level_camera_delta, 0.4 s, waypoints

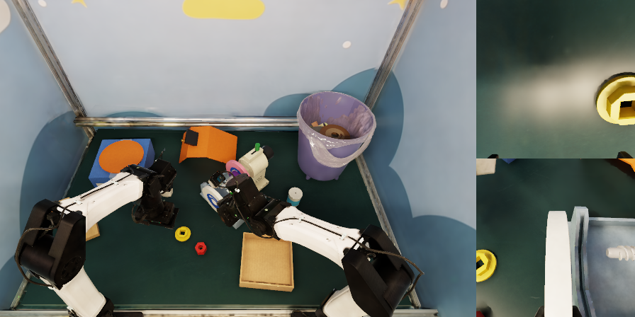R -37 738 442, -52 66 54, 70 -4 71, 12. L -235 812 409, 0 100 0, 98 0 -18, 75. Camera 882, 1 76 64, 100 -2 0

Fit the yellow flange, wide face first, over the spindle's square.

R496502524499501505488 L500500499500500500501
